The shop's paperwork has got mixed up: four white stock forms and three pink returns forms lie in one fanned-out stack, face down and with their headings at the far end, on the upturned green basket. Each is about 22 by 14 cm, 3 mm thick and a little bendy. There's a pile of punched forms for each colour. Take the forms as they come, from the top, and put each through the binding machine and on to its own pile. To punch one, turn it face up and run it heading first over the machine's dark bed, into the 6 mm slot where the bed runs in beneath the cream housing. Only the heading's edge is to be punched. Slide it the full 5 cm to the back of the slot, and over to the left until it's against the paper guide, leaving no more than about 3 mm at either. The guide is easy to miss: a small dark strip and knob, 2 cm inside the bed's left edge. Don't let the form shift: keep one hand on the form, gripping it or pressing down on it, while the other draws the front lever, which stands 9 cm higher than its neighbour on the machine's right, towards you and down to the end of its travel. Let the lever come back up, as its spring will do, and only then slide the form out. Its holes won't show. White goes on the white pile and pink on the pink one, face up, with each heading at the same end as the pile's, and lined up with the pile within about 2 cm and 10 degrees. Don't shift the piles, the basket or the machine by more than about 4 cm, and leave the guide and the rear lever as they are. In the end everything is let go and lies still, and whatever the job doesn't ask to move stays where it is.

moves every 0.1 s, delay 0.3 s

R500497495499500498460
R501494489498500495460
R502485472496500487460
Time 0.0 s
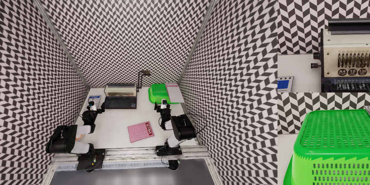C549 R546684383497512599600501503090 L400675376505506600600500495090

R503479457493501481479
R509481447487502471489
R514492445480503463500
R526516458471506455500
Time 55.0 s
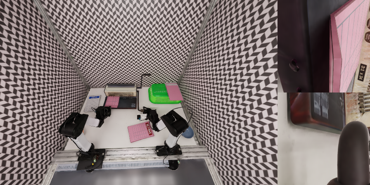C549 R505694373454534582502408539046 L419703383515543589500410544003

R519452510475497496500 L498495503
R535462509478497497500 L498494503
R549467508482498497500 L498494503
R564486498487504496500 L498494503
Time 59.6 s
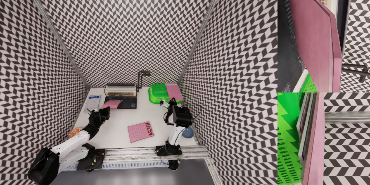C549 R580684392536504593501400503035 L429668362523523594498403524003

R495510499497499499500 L577502448491552506499
R495510499497499499500 L584508444495557504499
R496509499497499499500 L587507441498560502499
R497506499 L587509440500560501499
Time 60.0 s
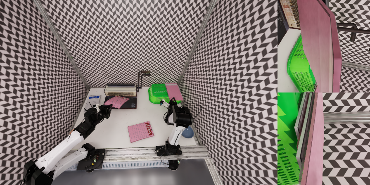C549 R580684392536503593501400503035 L443653354549525584506403525003

R499504498 L584501439502558498499
R499503498499500499465 L574495443504548496499
R500503498499500500465 L565488446505538494499
R500502498499500500486 L550494454504525495499
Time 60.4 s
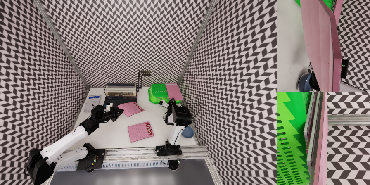C549 R579686393535505593501400505035 L468656342583531547522405522003

R500501499 L539504463503516496499
L525521473501509498499
L516535481500505499499
L506552486499503501499
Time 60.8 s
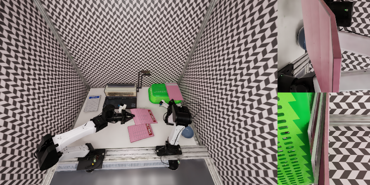C549 R579686392535505593500400506002 L489655329595526516525404510003

L501559487498503501499
R500495499 L493554485498503501499
R500489497 L487548483499504501499
R500478495 L478542481499504504499
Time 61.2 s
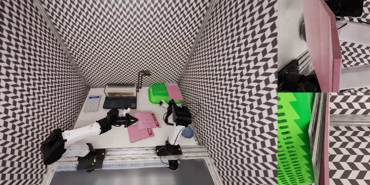C549 R579686392535505593500400506002 L493666327595526515525404509003

R501467493 L472543480499505506499
R501468493 L471549479497505510499
R501478494 L472553477496506512499
R502494497496500500499 L479551477496507511499
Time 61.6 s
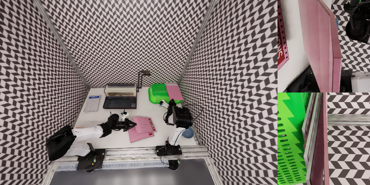C549 R579683391535505593500400506002 L488682325594531515530405511003

R502503499496500501499 L483553478495507511499
R502502500 L487547479495507508499
R502498500 L490538480496507505499
R502496500 L493525481497506502499
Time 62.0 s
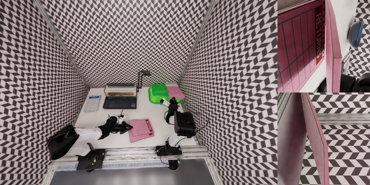C549 R578675390535504594500400504002 L480695324590541515539409513003

R502495500 L495517481498506501499
R501494500 L496511482498506501499
R501494500 L496509482497506501499
R501495500 L495510481496505501499
